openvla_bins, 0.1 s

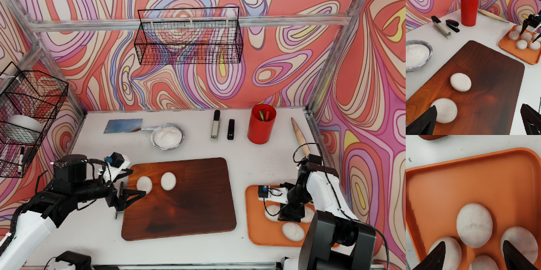R 266 251 802, -22 58 79, 21 -76 62, 71. L -212 149 732, 76 -3 65, 55 55 -63, 98. Camera 854, -4 -63 -78

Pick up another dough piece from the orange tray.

126 133 136 129 127 127 184 128 128 128 128 128 128 255
